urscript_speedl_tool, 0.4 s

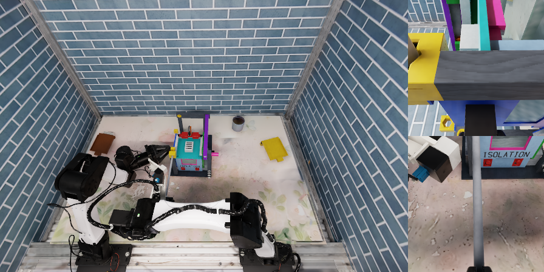R -153 696 269, 3 71 70, 100 0 -4, 7. L -180 740 518, 89 1 46, 0 100 -1, 22. Camera 875, -1 78 63, 100 2 0

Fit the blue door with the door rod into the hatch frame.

speedl(in_tool([0.000, 0.000, 0.000, 0.00, 0.00, 0.00]), a=5) # right
rq_move(255) # right
speedl(in_tool([0.000, 0.006, -0.001, 0.00, 0.00, 0.00]), a=5) # left
rq_move(255) # left
